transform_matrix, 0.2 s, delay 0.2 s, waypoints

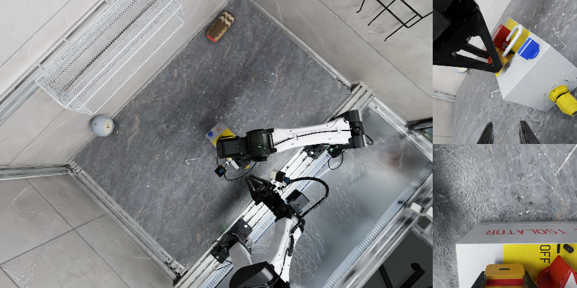R 247 36 131, 2 26 -97, 100 -7 0, 31. L 141 59 126, 96 -5 -28, -26 -57 -78, 24. Camera 289 91 928, 5 -5 -100, -73 -68 0
right matrix: 0.068 0.997 0.021 0.247 0.963 -0.071 0.259 0.036 0.260 0.003 -0.966 0.131; gripper: 0.031
left matrix: 0.119 -0.260 0.958 0.141 -0.817 -0.574 -0.054 0.059 0.564 -0.777 -0.281 0.126; gripper: 0.024

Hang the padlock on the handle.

right matrix: 0.066 0.997 0.035 0.249 0.959 -0.073 0.273 0.037 0.274 0.015 -0.961 0.121; gripper: 0.000
left matrix: 0.123 -0.261 0.958 0.142 -0.815 -0.578 -0.053 0.059 0.567 -0.773 -0.284 0.126
